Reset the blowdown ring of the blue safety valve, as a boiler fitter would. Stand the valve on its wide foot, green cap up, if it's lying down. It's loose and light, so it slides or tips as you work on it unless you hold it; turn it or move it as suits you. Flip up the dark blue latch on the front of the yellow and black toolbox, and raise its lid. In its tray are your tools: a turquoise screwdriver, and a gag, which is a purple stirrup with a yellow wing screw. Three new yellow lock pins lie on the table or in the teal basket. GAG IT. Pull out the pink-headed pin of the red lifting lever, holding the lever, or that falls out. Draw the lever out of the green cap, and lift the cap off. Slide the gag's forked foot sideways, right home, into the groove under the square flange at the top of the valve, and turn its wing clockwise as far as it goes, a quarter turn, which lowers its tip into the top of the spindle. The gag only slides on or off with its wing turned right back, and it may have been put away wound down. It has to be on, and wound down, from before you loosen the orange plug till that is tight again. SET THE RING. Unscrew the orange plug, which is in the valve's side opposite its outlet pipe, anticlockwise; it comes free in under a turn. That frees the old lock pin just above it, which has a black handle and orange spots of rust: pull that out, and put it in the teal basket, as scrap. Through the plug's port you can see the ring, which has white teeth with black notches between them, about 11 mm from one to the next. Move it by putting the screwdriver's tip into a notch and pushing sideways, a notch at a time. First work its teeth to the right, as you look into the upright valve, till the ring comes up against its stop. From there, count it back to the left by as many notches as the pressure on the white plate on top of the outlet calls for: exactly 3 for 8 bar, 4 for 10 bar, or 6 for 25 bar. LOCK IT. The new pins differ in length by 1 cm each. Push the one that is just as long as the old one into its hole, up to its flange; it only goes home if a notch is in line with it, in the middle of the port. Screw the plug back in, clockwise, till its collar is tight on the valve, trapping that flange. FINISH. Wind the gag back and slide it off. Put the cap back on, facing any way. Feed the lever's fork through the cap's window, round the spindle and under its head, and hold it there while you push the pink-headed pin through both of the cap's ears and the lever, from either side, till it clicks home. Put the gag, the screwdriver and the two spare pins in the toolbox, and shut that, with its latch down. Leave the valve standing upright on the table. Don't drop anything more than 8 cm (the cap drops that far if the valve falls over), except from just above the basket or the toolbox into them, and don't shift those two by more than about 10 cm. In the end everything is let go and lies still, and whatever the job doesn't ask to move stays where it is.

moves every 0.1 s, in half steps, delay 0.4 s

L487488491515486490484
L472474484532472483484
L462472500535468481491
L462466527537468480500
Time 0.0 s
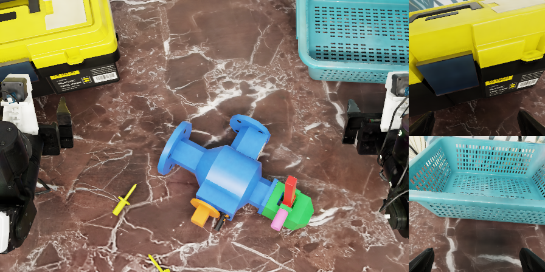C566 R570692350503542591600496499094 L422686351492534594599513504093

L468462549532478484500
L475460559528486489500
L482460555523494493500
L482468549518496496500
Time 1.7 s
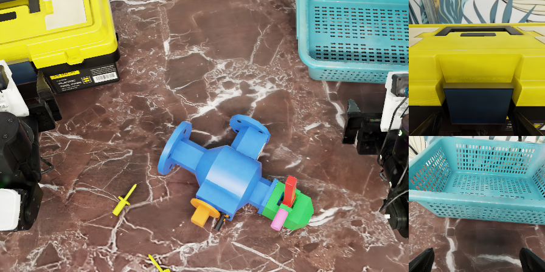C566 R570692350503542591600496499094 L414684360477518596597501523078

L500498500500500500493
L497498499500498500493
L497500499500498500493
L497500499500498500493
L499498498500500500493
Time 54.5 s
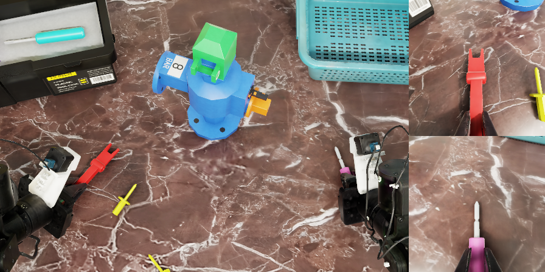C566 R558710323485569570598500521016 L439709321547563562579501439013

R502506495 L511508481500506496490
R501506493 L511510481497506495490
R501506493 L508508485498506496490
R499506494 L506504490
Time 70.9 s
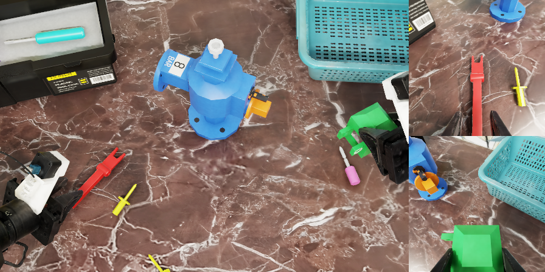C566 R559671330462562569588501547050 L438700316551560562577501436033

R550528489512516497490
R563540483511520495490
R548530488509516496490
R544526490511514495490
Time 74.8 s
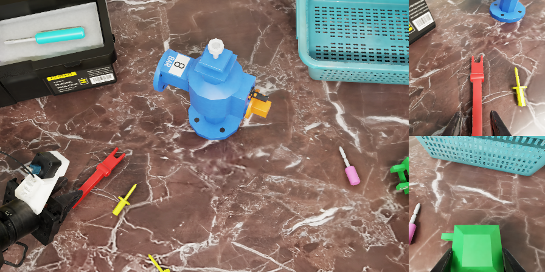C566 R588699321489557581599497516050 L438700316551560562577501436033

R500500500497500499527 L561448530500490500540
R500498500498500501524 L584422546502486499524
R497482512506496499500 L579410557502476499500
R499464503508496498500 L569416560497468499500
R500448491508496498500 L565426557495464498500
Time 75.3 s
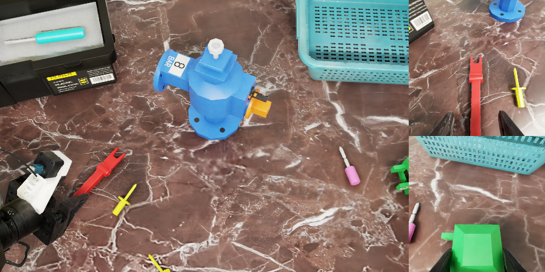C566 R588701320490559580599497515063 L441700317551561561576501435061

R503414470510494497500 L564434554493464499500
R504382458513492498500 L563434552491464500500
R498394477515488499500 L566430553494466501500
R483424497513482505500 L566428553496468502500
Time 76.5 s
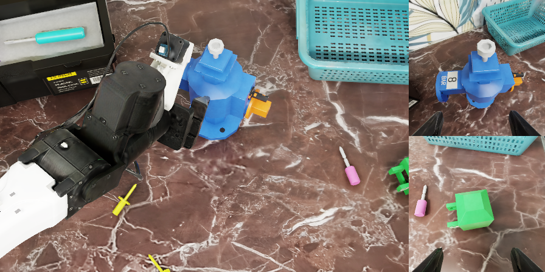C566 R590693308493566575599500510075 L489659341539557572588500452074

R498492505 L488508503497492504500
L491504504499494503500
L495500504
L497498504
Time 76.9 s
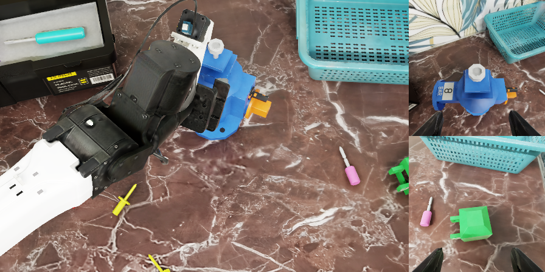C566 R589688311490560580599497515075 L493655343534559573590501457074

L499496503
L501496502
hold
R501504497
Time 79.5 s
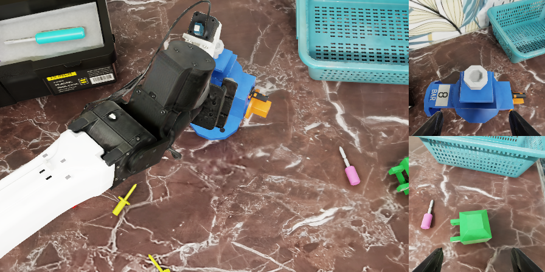C566 R589687312490558581599497515075 L496662348532560573591501459074

L513504523505502496500
L509502518
L508500516
L509496518
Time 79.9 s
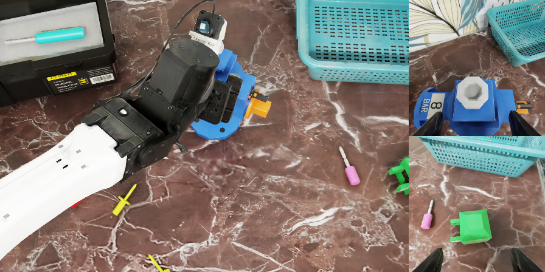C566 R589687312490558581599497515075 L498666352533559574591501459074

L510498520
L510502522
L508500516
L505496511
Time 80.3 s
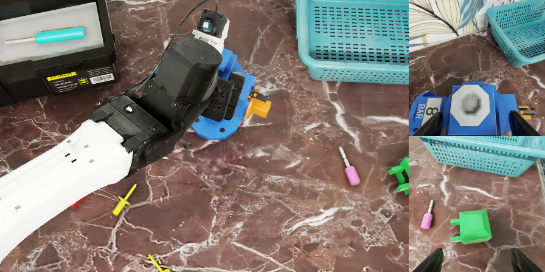C566 R589687312490558581599497515075 L499667354533559574591500459074

L502492508
L502490508
L502492508
L503492505
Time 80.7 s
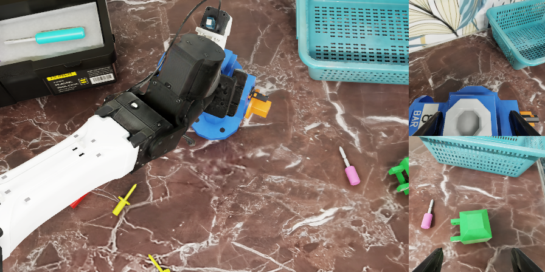C566 R589687312490558580599497515075 L500669356533558574591500459074

L503492505
L502496504
hold
hold
hold
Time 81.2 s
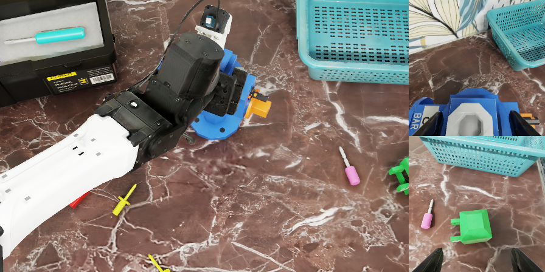C566 R589687312490558580599497515075 L500668356534557574591500458074

hold
hold
L499502498500500500460
L499502498500500500460
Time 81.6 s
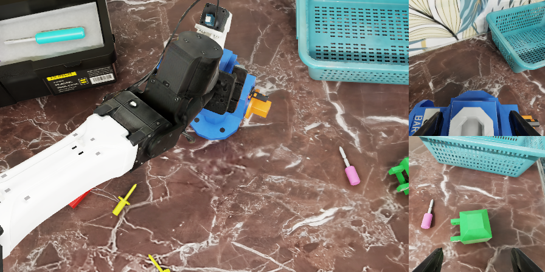C566 R589687312490558580599497515075 L500668357535556575591500458074

L499502498498500501460
L501502497498500501460
L501502497498500501460
L499502498498500501460
hold
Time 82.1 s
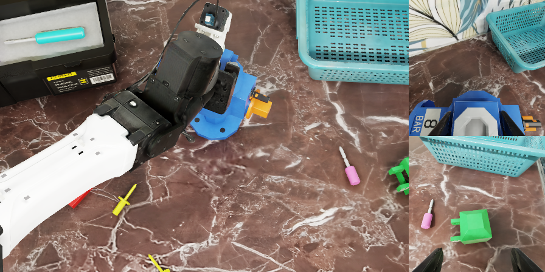C566 R589687312490558580599497515075 L500668357535556575591500458052

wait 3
L499494498
L499486498
L501470497500502500490
L501452497
L511454490504524498490
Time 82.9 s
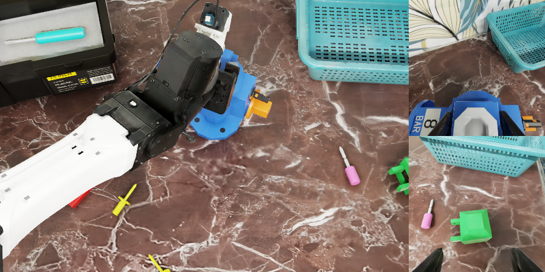C566 R589687312490558580599497515075 L500668357535556575591500458052

L520454486507544497490
L525456483510562493490
L533456473509572491490
L541456460509580491490
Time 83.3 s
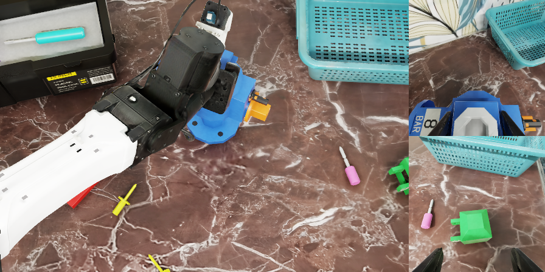C566 R589687312490558580599497515075 L500667356534560572590501457052

L547458450509584491490
L553456443508588489490
L555458444506590488490
L552458452507588488490
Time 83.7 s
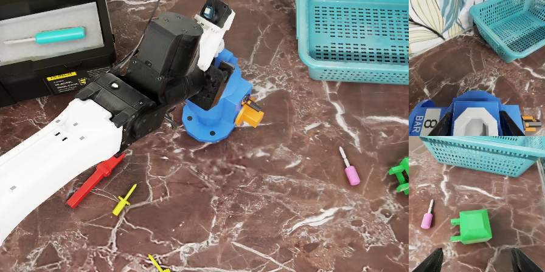C566 R589687312490558580599497515075 L500667357548561563579502438052

L548458457509588487490
L539458457511586486490
L536458451509586487490
L532460451509572487490
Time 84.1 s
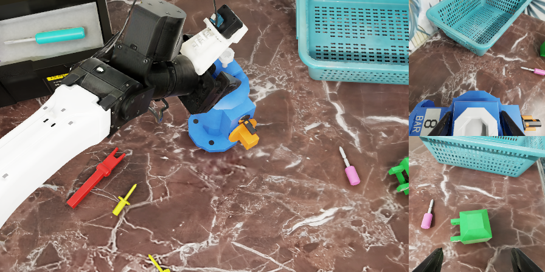C566 R589687312490558580599497515075 L505667351568563539550499414052

L525460455506560486490
L516462459504540485490
L511460468504528485490
L508470476504518485490
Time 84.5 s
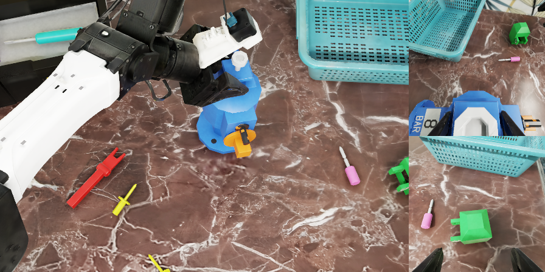C566 R589687312490558580599497515075 L510667349577563512517499401052

L509478482504514485490
L509486487501510484490
L509494487501510484490
L509502487502510486490
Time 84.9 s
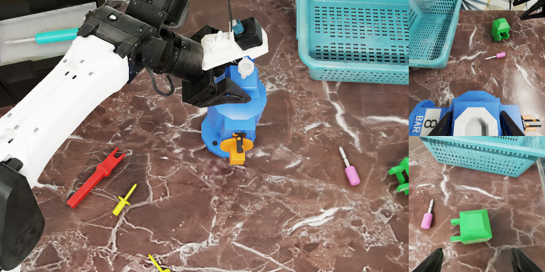C566 R589687312490558580599497515075 L511667345578563500500500400052

L509510487504508489490
L511510486503508492490
L511508486504506494490
L511508486502506495490
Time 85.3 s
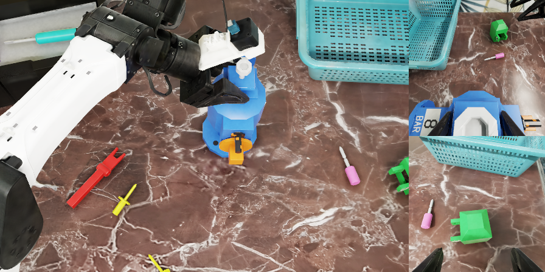C566 R589687312490558580599497515075 L510667346580560499499499400052

L509508487501506497490
L509508487
L508508485
L507508488
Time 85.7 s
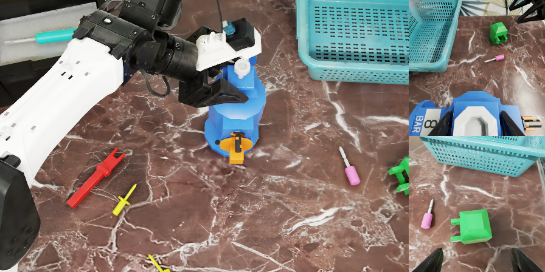C566 R589687312490558580599497515075 L510667346581558499498501400052

L507508488
L507508488
L501508488
L495508489
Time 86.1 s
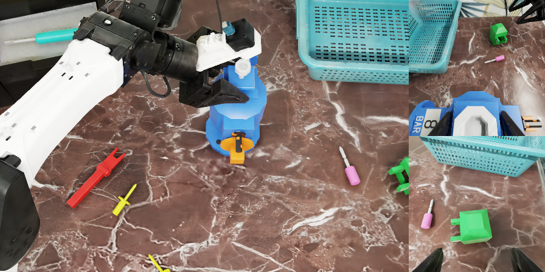C566 R589687312490558580599497515075 L511667346582557499497501400052

L495508489
L495508489
L496508491
L494508492
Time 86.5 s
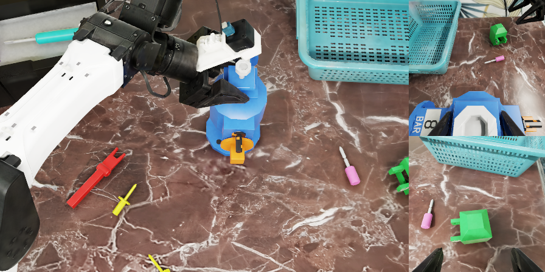C566 R589687312490558580599497515075 L511667346582557498497502400052

L494508492
L494508492
L495508494
L495508494
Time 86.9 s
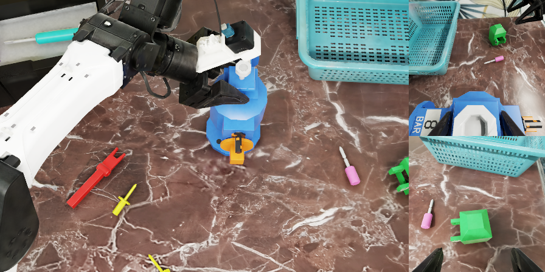C566 R589687312490558580599497515075 L511667345583556498496502400052

R467490529496480495460 L498504496496500502528
R434482556491462491460 L500500500496500502528
R410468581489448487476 L500500500496500502525
R413464591490446485500
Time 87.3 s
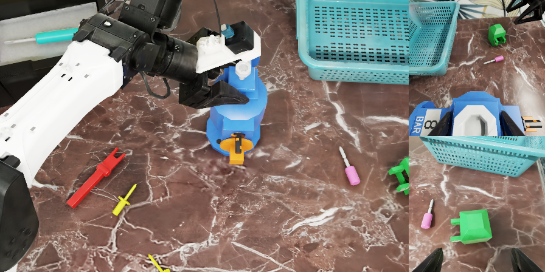C566 R589687312490558580599497515075 L511667345583556498496503400052

R417464589492448484500 L474482506
R416464588492448484500 L450466507
R412470585491446482500 L419442508
R410474584489444483500 L395418509
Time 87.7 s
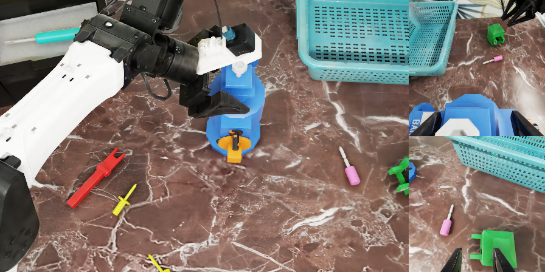C566 R577686320473563573593497537035 L511668345582557497495503400078

R408480580488442484500 L417422503
R406484577486440485500 L452434488
R403490571483438484500 L468450484492492497500
R401496566481436485500 L470458488485484501500
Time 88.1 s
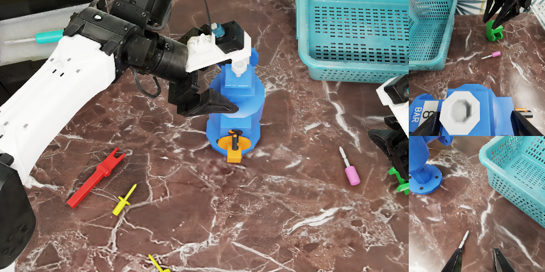C566 R562680335457568559577493564035 L505667346581558496495500400078

R400508560480436485500 L444456503471462505500
R399520553478436486500 L423456511461446508500
R402536545475434485500 L404460522454432511500
R402546541473434486500 L398468523449426514500
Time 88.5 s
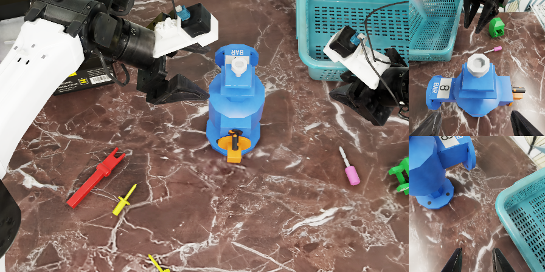C566 R547676352448574542553490584035 L496662347581559497498499400078

R437542508475452490500 L400478522446424513500
R472536469475472494500 L403484520445424511500
R500522440473486495500 L401482521447422510500
R502504459482494500500 L400478522449420509500
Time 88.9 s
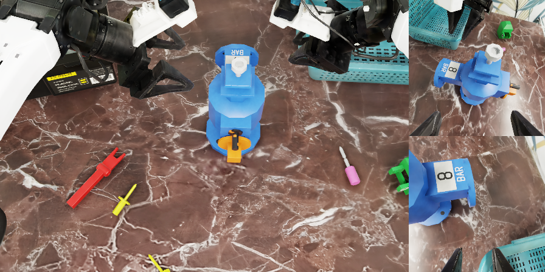C566 R530677369444580522523489597035 L486658350579562505520483404078

R501500475489496501500 L400474522452418507500
R500498482492498502500 L400472524456418506500
R498496487495498503500 L400474522458416505500
R497494495 L400476522460416504500
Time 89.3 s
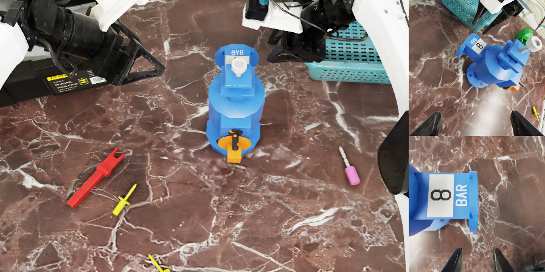C566 R523682370445583508507495600035 L473660354571569514552461424078

R497494499 L400478524461414503500
R499496503 L400482524463412502500
L400486524463412502500
L399492525462410500500
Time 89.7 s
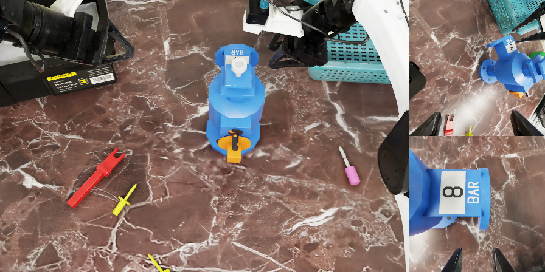C566 R524682368446584504506499600035 L459660358562576522576449460078

R502504504 L397498526464410500500
R502502504 L396512528463408498500
L397524526462408496500
L397526526464408495500
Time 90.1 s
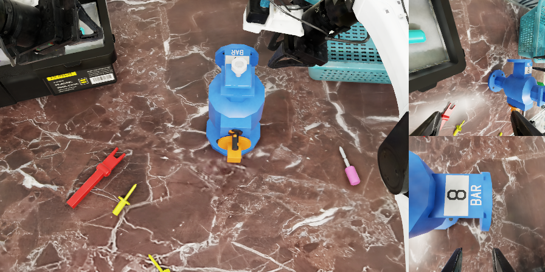C566 R523681368445583504505499600035 L446659362551581530584446501078

L397522526469406495500
R498504501 L395520526471406496500
R498504501 L394520525473404495500
R500504500 L394524525473404495500
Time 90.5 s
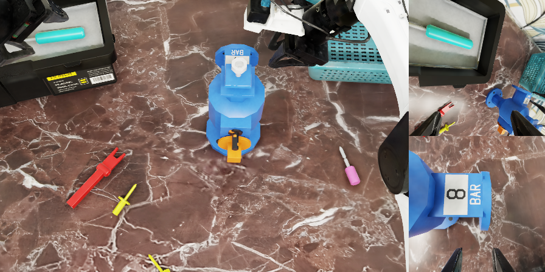C566 R524681368445583504506499600035 L433660366539585535574448543078

R500504500 L392528521475402494500
R500504500 L394530520476402496500
R500504500 L392532517478402495500
R499504498 L392530517478402495500
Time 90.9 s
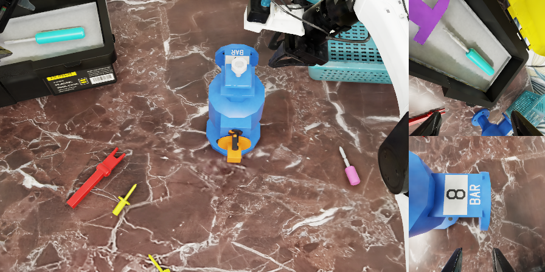C566 R524681368445583504506499600035 L419664371526589538548454575078

R500504500 L419522506483426497500
R500504500 L446514493487450500500
R499504498 L469508482489472501500
L477500485493482503500
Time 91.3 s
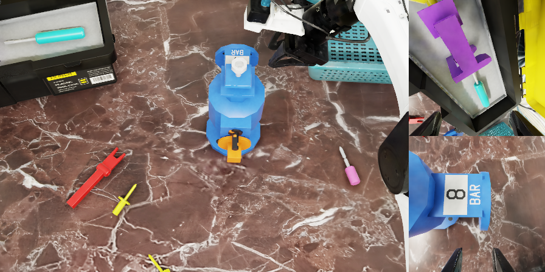C566 R524681368445583504506499600035 L406668376514592538510461592078

R500504500 L480500487495486504500
R500504500 L480500487495488504500
L484498490495492504500
L487496491497494504500
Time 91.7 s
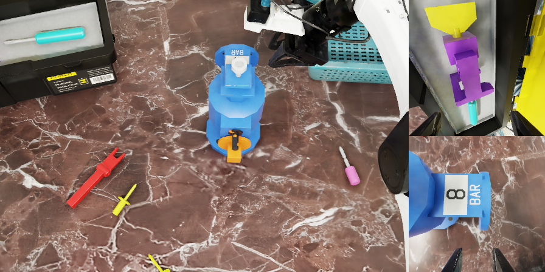C566 R524681368445583504506499600035 L400671378508593536489465593078

L490494494
L495494498
L498494501
L501494502
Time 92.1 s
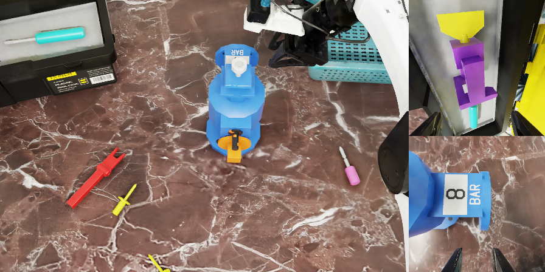C566 R524682368445583504506499600035 L399671376505594534485467593078

L501494502
L502494504
L501494502
L501496502
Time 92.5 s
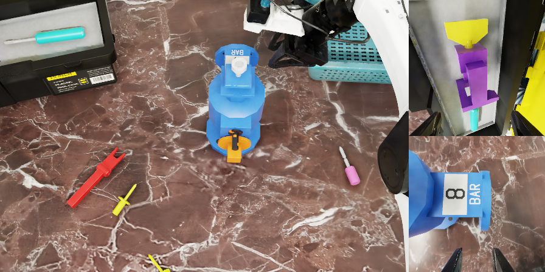C566 R524682368445583504506499600035 L398671376503594533484468593078

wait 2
L487504495497494512481
L471508492492486524481
L457512485489480537489
L449512482487474542500
